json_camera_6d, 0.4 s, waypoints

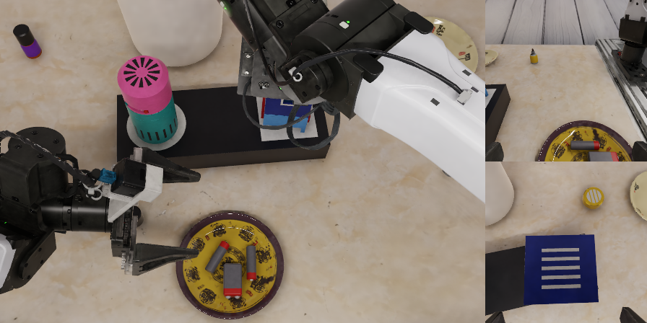R 66 -111 620, 5 -18 98, 99 10 -3, 84. L -68 64 636, 98 7 18, 2 90 -43, 93. Camera 745, 2 -42 -91
{"right": {"position": [0.066, -0.111, 0.620], "rotation": [0.091, -0.979, -0.184, 0.995, 0.098, -0.028], "gripper": 0.084}, "left": {"position": [-0.068, 0.064, 0.636], "rotation": [0.194, -0.426, -0.884, 0.018, 0.902, -0.431], "gripper": 0.093}}

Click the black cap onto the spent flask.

{"right": {"position": [0.105, -0.076, 0.628], "rotation": [0.144, -0.956, -0.254, 0.981, 0.171, -0.086], "gripper": 0.076}, "left": {"position": [-0.106, 0.069, 0.664], "rotation": [0.261, -0.445, -0.857, 0.085, 0.895, -0.439], "gripper": 0.080}}
